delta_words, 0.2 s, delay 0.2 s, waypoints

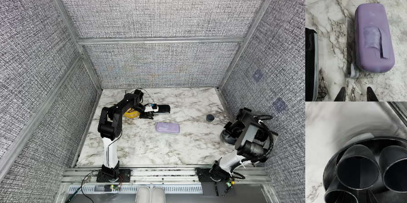R 499 834 381, -4 100 5, 64 6 -76, 25. L -21 787 508, 68 72 -11, -13 -3 -99, 26. Camera 885, -2 77 64, 100 2 0

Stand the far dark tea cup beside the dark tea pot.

R tipaway 0 close 6 L left 1 tipaway 0 open 1
